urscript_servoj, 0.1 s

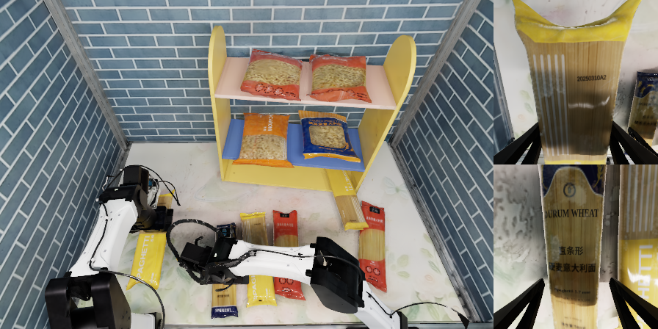R joints 73 130 106 -59 15 71, 178 122 31, 26 1 -97, 1 -100 -1, 88. L joints 6 81 64 -59 2 5, 286 329 127, 24 0 -97, 1 -100 0, 80. Camera -114 59 882, 64 0 -77, -1 -100 -1
servoj([1.2664, 2.2754, 1.8423, -1.0328, 0.2546, 1.2344]) # right
rq_move(13) # right
servoj([0.1014, 1.4122, 1.1145, -1.0262, 0.0293, 0.0868]) # left
rq_move(35) # left

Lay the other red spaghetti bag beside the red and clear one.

servoj([1.2474, 2.0921, 1.7456, -1.0113, 0.2448, 1.2333]) # right
rq_move(10) # right
rq_move(65) # left
